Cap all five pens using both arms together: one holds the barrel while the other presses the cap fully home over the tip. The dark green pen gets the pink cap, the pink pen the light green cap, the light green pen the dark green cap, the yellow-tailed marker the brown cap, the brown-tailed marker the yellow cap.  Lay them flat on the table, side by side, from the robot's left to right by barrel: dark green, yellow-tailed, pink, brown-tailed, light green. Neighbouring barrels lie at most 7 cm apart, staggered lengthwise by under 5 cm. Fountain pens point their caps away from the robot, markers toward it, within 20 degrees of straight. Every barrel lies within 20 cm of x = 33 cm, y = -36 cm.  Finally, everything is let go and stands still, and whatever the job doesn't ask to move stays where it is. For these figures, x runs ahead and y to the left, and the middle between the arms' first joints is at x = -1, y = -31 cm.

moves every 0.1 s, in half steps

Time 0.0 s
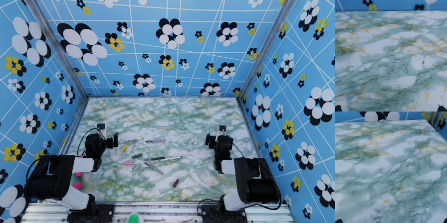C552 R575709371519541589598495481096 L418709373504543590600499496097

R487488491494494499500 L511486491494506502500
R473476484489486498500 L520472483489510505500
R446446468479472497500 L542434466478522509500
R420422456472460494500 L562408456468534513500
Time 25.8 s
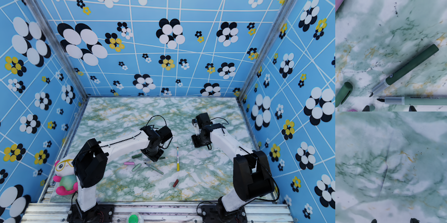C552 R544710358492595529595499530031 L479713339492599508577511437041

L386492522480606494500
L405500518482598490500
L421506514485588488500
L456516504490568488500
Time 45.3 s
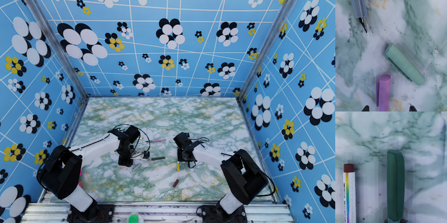C552 R527724344500594533600500501010 L451718331501600495504495400042

R506502494 L496492512511518502500
R504502495 L494492509511516502500
R502500496 L495492508511514502500
R502500496 L497492507508512502500
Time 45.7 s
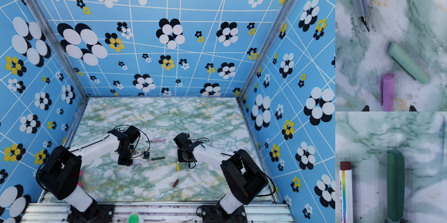C552 R528724343500595533600499501010 L451718332500600498500498400042

L499492506506508501500
L499496503503506501500
hold
hold
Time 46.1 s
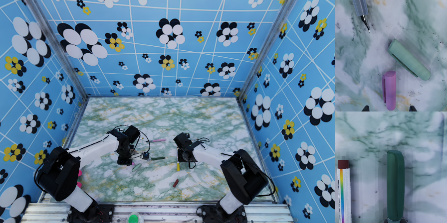C552 R528724343501595532600499501010 L450717333499600500497500400042

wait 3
L500516500
L501532502
L500544500
L501552502
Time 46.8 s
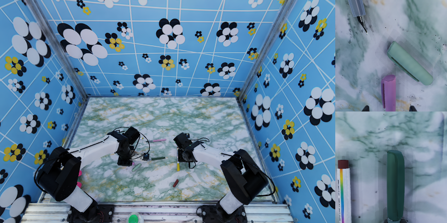C552 R528724343501595532600499501010 L450720332499600501496501400042

L501550502
L501544502
L501536502
L499532503
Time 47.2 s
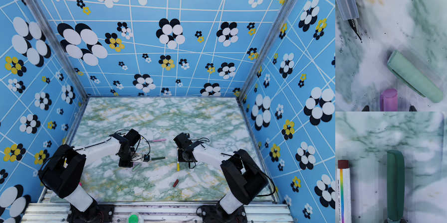C552 R528724343501595532600499501010 L451724333500600501496501400042

L498528501
L496522498
R498504501 L496518498
R498512501 L495516496
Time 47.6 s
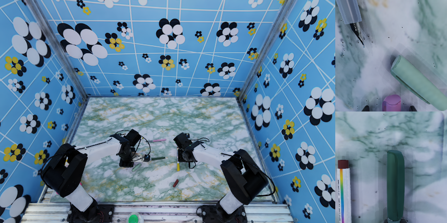C552 R528724343501595532600499501010 L451726333500600502496502400042

R499510503501500502518 L494516494494498502460
R499510503501500502518 L494516494494498502460
R498504501500500500515 L496514493497498502482
R498498501 L497512492497498502485
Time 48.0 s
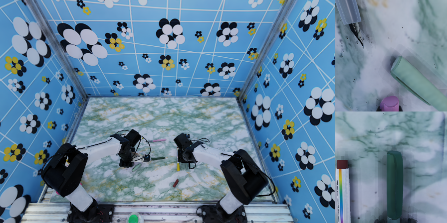C552 R528725343501595533600499501027 L451726333500600502496502400016

R498470501 L496508493496498500485
R501442502 L494504494497498502485
R490416492497474499500 L496478493
R481400481494450499500 L497454492
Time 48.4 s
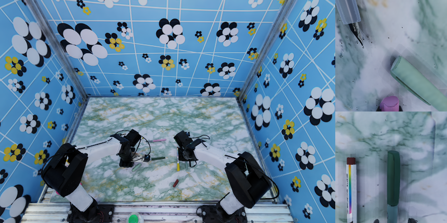C552 R528718343500595532600498505027 L451726333500600501496501400017

R456426468490416495500 L506424510492474491490
R437456460482390490500 L519396533493450478490
R413484460482374490508 L536404553488418465490
R397496464483366492508 L538426556478394457490
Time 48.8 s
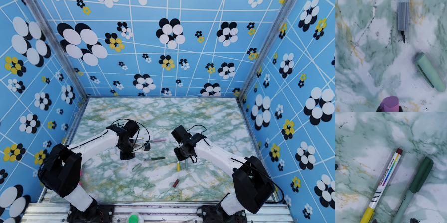C552 R520709340490596526586495551033 L454713340510600502519500402016

R385504471486364497500 L543452553466384453490
R379506477489364502500 L550470553456378450490
R372506484493366507500 L556476559448378448490
R367508487495370510500 L562470568446378444490
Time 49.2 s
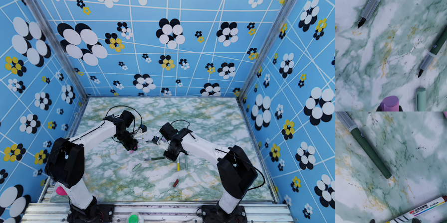C552 R502710339481597512539496592035 L459710349532595496567474431017

R374514492497386514500 L564464575442380442490
R387522493495402515500 L565464580439384441490
R419530492494430513500 L563466576441398445490
R441534492494452509500 L558470572445410450490
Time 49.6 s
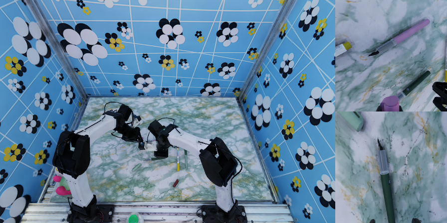C552 R488714341474597503497497600035 L467708360555583495582445485017

R463524486494470509500 L546480558455434460490
R469510489494482509500 L534490547467452466490
R472502489495488510500 L522490536481470477490
R475500490494492509500 L515486528492482484490
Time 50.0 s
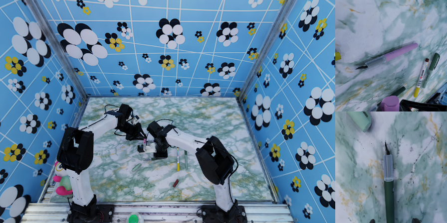C552 R487716341474597500490497599035 L471708365566575496575435513017

R475500490494492509500 L508486521497490488490
R476500489494492509500 L506486517499492491490
R480502491494494506500 L503488517500494493490
R489502493495496503500 L502490515500496493490
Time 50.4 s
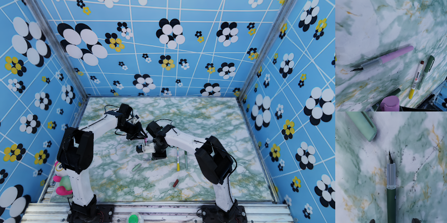C552 R484716340471596498487498599035 L472708366567574497573434516017

R493502497 L501492513501498494490
L502492511
L503494508
L502498503
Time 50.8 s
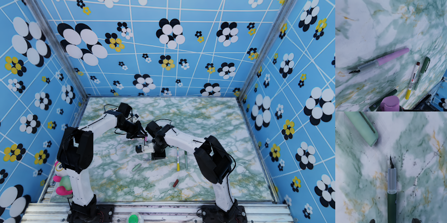C552 R483716340470595497486499599035 L472706367569572498572432517017

R504502500
R504502500
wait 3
R501516502
R501532502
R501544502
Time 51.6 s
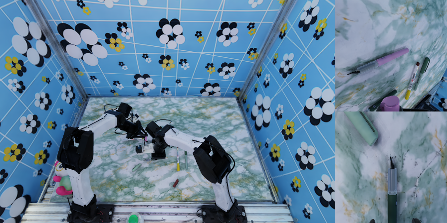C552 R483718340471596496486500599035 L472707367569572498572432517017

R502554499
R503550498
R503540501
R501530502
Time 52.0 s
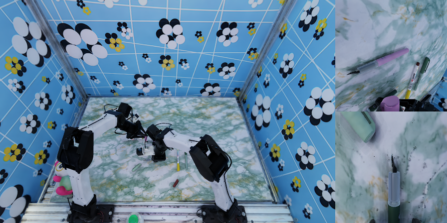C552 R484724340471596496486500599035 L472707367569572498572432517017

R501526502
R502522499
R503518498
R505514497
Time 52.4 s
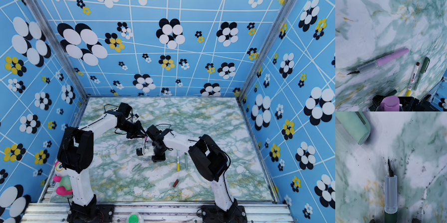C552 R483726340470595497486499599035 L472707367569572498572432517017

R505512497
R507512496
R507512496
R507512496
R507512496
R507512496500502500465
R507512496500502500465
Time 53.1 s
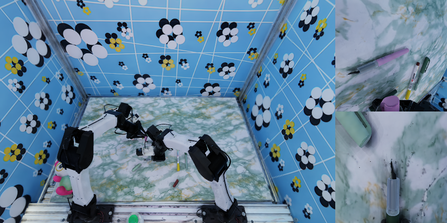C552 R482726340469595496486499599012 L472707367569572498572432517017

R508512497501502497485
R511512498502502496490
R511506498502502496490
R509502499502502496490
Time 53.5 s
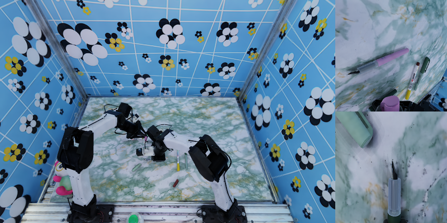C552 R482726340469595497486499599010 L472707367569572498572432516017

R511478498
R511452498
R518418491490522499490
R521384484482542505490
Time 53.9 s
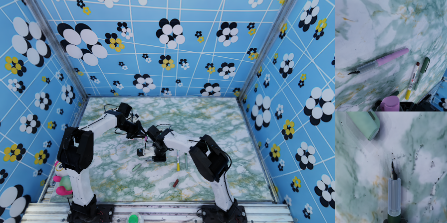C552 R485724338472596494490503599010 L472707367569572498572432516017

R526374477468572513490 L496500490499486506490
R526380467456594521490 L492500484500472512490
R532406461442608520490 L485498465504440510490
R537434453431612518490 L484482460511414507490
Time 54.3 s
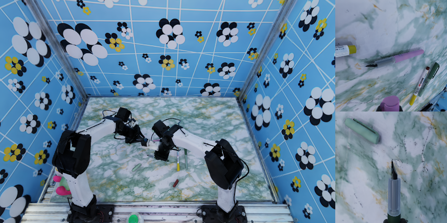C552 R489710334462592491530522593010 L469711361563577505573438530017

R524450459431602515490 L495468465517406494490
R513450468438590513490 L504458491524406482490
R490452492456566513490 L514462508522428479490
R479456508470546512490 L523466509516448480490
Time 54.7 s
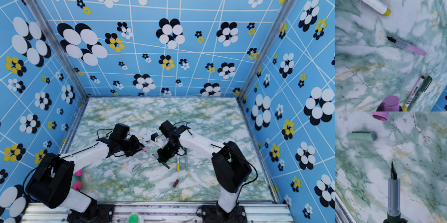C552 R491707330455587483562545564010 L469710352558575532557435550017

R480462513483528511490 L521466518512466485490
R482466513492516510490 L512472519510478489490
R489472512495510508490 L502478515509486492490
R490476511499508506490 L501482509508490495490
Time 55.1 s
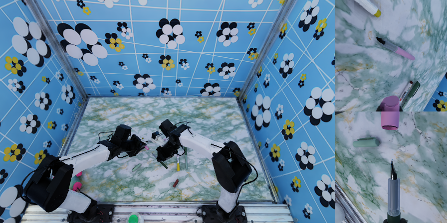C552 R490706330452586482566549557010 L471708354557573539550432553017

R491478513499506506490 L500484504507494496490
R493478511500504504490 L501486502507494496490
R495480510 L503486501505496497490
R498488504 L503490501
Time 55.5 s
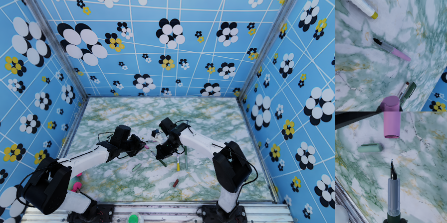C552 R489703331450585483566550555010 L471706354557571542548430553017

R500496500 L501496502
hold
hold
hold
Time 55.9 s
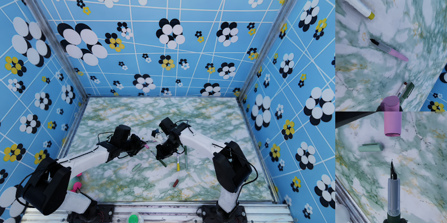C552 R489703331450585483567551555010 L471706354557570543547429553017

hold
R495496503499504503490 L506500494499504498490
R490494504498506504490 L513498487498506497490
R490496504498506504490 L514498489498506497490
R492496505 L511498491498506497490
R493496504 L506498494
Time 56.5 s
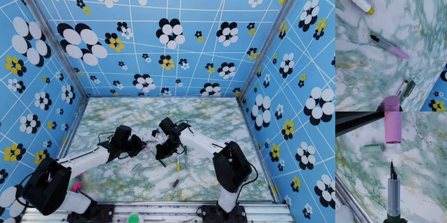C552 R489703331449584482568552552010 L472706353557570542548430552017

R494498506 L505498497
R494498506 L505498497
R494498506 L503498498
R494498506501502502490 L504498495
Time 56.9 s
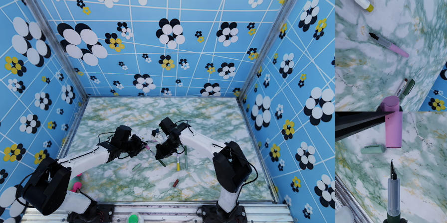C552 R488702331448584483568552552010 L473706353559570541548429552017

R495498503 L507498493499504498490
R495498503499504503490 L509496492501506497490
R496498500497506502490 L512496490500508496490
R496500500497506502490 L516496488500510496490
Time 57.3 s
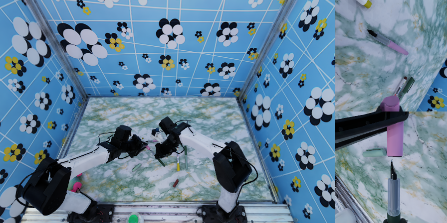C552 R487702332447583483568553550010 L473705352560569540548429552017

R496500500496508500490 L516496485500510496490
R497500502498506501490 L522496474499506498490
R497500502 L525496468501502502490
L524498463
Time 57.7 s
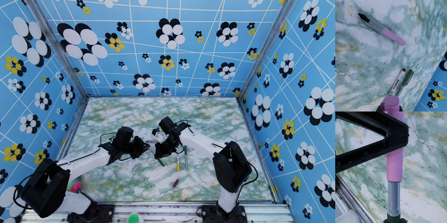C552 R487702332446583483570555547010 L478704349563568538549428549017

L520498468
L516500473
L518502472497496502490
L514506474496498500490
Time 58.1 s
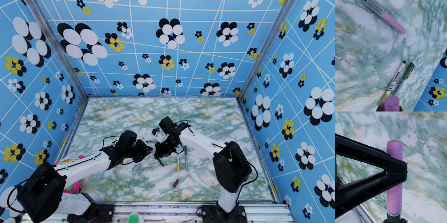C552 R487702332446583483569555547010 L481703344562568539549428549017

L514508474494498499490
L519508469493502497490
R499500506 L523506464491504496490
R496496509 L524504463492506495490
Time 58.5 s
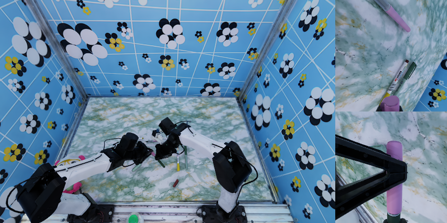C552 R488702330448583481569554548010 L482704342561569539547428551017

R493494511 L527502464492508495490
R493494511 L522502467492508495490
R492494514505504504490 L522500472494508494490
R491494515505504504490 L513498483496508498490
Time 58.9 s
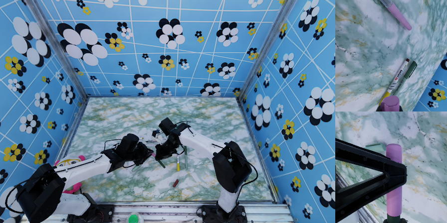C552 R488703330448583481569554547010 L482704342561569539547429552017

R491494515505504504490 L504496495499506498490
R491494515505504504490 L497494507501506502490
R492494514505504504490 L491494515502504503490
R496496509 L491496515
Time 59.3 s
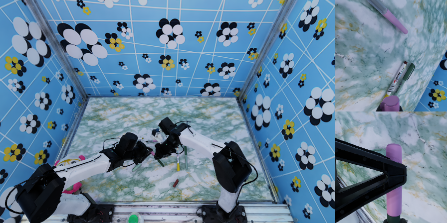C552 R487702332446583484569555548010 L481704344561568541548427549017

R502498503 L493500511
R505498497 L498502504
R507500493 L502504499493502500490
R509500492 L503506498493502500490
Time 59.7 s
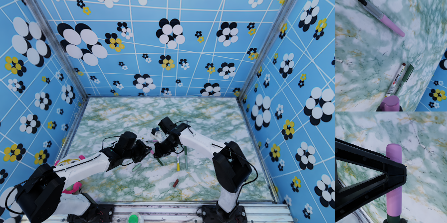C552 R486702333445582485569555548010 L480703345561567542549427547017

R509500492 L503506498493502500490
R509502492 L503506498493502500490
R507502493 L503506498493502500490
R507502493 L503504498493500500490
R506500494 L501504497494500502490
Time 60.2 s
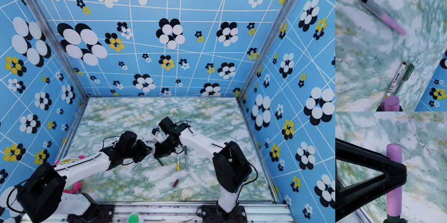C552 R486702333445582485570555546010 L481703345562568540549427548017

R506500494
R504500495
R504500495
R504500495
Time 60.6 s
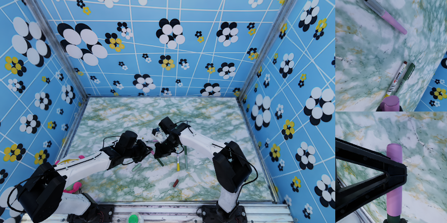C552 R486702332446582484570555546010 L481703344562568539549428549017

R502500496
R502500496
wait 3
R502500499500498500522
R500500500500498500522
R500500500499498498518
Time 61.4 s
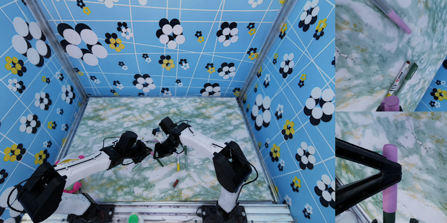C552 R487702333447583485570554548031 L480704343561570537549430552017

R496498498 L502496506
R515478493 L503494508506500498490
R535462488 L503494508506500498490
R533464489 L504498514506508513490
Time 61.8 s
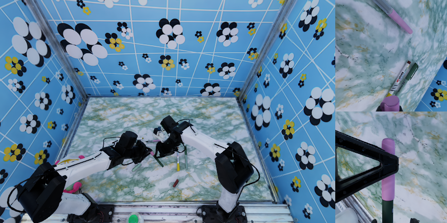C552 R490699333447584485570553548031 L480704343561570537549430552017

R520474490 L507504519504514526490
R540484508506494501500 L512514530499534555490
R573490525512490497500 L510528531494550580490
R598496566523484495500 L503544527486566594490
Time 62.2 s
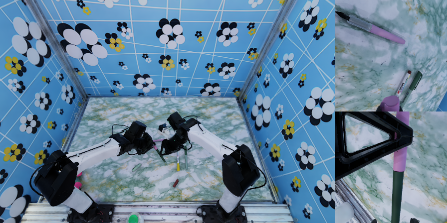C552 R498695336447584488569551551031 L486703353549582531570442542017

R605508592532478491500 L490560506480576603490
R600522610536470486500 L474572488472578598490
R593536617536466482500 L464576477468576591490
R591552618531464478500 L458580467469562574490
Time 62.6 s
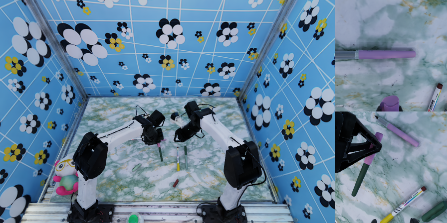C552 R515694356452587503566535566031 L490712360520597513596478516017

R593554617527462476500 L457582466473548558490
R591552618526462474500 L459572462480532539490
R591550618523460473500 L471556469487520525490
R589554614521460473500 L481532477494514516490
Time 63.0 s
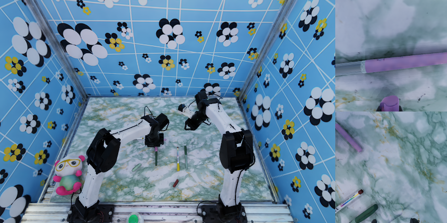C552 R531698378461591512558514580031 L486722358505600503600494504017

R587558608515462472500 L484522479494510513490
R576560590509466473500 L486520478493508511490
R565560573504470476500 L486520478493506511490
R543562542497476483500 L486520478493504511490
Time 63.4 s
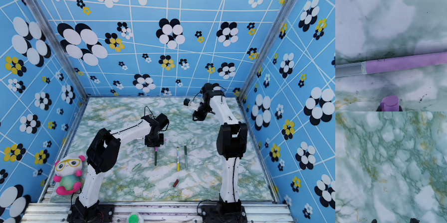C552 R543702396471594519546497589031 L486722358505600504600495502017

R528566522493484488500 L486520478493504511490
R513560501489490493500 L489526479495504510490
R503550493488494496500 L489526483495504508490
R500540493488498500500 L491518489496502505514
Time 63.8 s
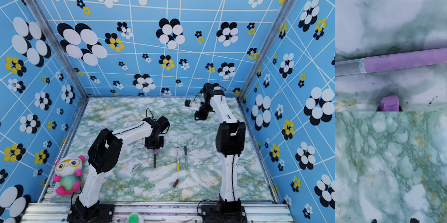C552 R546705398474595517540495591031 L485725355501600501600499500017

R498536494488500500500 L496508498498500501513
R478538483488496500500 L498498501500500500510
R458540475488492500500 L498494501
R416540454488482500500 L498466501
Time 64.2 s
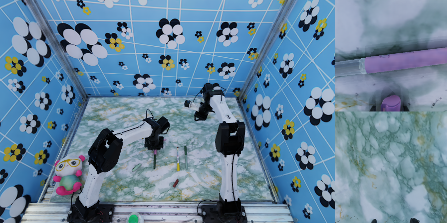C552 R545707397474595515539496592031 L485726355501600501600499499028

R378534438491472501500 L498436501
R347520426496464500500 L472412478502510499500
R340498426501460502500 L448396455505522497500
R345482430505462504500 L414406420507546496500
